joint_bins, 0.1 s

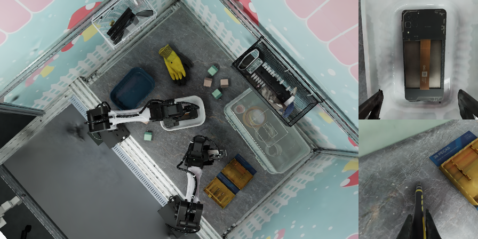R joints 42 102 58 -29 41 64, 337 -155 65, 60 -36 -71, -49 -87 2, 16. L joints -30 88 58 -40 -2 0, 296 145 90, 31 -14 -94, -46 -89 -1, 93. Camera 247 42 1517, 3 4 -100, 78 -62 0

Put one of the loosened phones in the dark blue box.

128 128 128 128 128 128 35 128 128 128 128 129 128 247
